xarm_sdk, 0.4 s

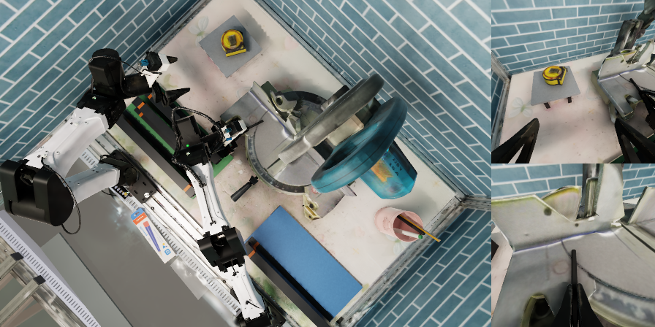R 379 132 85, 88 -29 -39, -32 -95 -2, 6. L 349 359 183, 86 -36 -36, -39 -92 0, 92. Camera 280 24 909, 3 4 -100, 70 -71 0
right.set_servo_cartesian([379.1, 131.6, 84.8, -176.6, -67.2, -21.8])
right.set_gripper_position(59)
left.set_servo_cartesian([349.2, 359.1, 182.5, -179.7, -69.0, -23.1])
left.set_gripper_position(847)

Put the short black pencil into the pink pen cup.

right.set_servo_cartesian([369.7, 125.5, 112.7, -177.4, -66.2, -20.6])
right.set_gripper_position(0)
left.set_servo_cartesian([349.2, 359.1, 182.5, -179.8, -68.9, -23.0])
left.set_gripper_position(850)
